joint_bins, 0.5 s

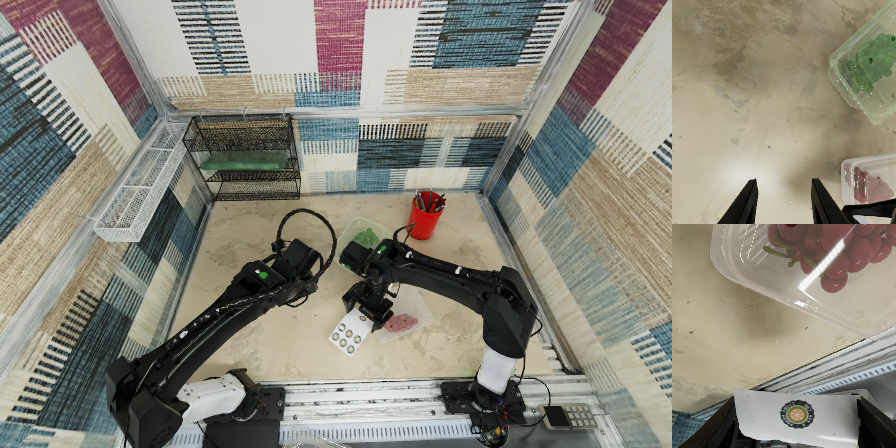R joints 52 105 85 -69 -19 93, 173 -3 121, -25 22 -94, -66 -75 0, 76. L joints -40 69 64 -58 -13 -57, 242 154 194, 47 -10 -87, 29 -92 26, 36. Camera -111 61 879, 63 0 -78, -3 -100 -2

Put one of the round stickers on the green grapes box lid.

111 102 101 134 128 141 184 94 161 161 108 153 69 102
